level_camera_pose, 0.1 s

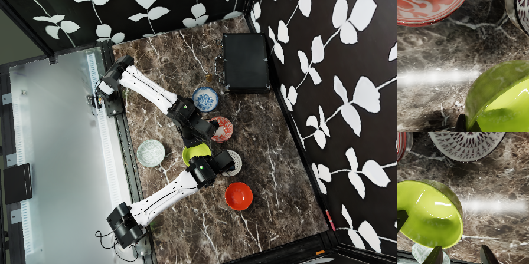R 7 968 142, -5 97 24, 16 24 -96, 34. L -25 1020 254, 8 97 -23, 36 -24 -90, 4. Camera 1132, 0 96 28, 100 0 0
R502742285495597524516524404034 L494755314508597477536476410004

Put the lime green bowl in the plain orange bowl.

R500751287494597523516524404034 L494755314508597477536476410000
